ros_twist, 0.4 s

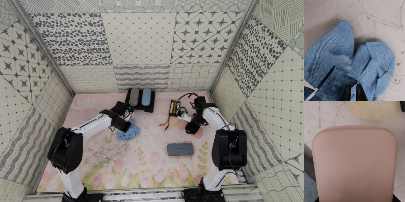R 350 -294 98, 12 15 -98, 81 -59 1, 67. L 385 105 73, 28 -20 -94, -55 -83 2, 9. Camera -79 -31 898, 63 -3 -77, -4 -100 1

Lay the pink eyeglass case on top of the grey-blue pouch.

right_twist: {linear: {x: -0.114, y: 0.066, z: 0.012}, angular: {x: 0.00, y: 0.00, z: 0.68}}
right_gripper: {position: 0.025}
left_twist: {linear: {x: -0.086, y: -0.119, z: 0.002}, angular: {x: 0.00, y: 0.00, z: -0.19}}
left_gripper: {position: 0.000}
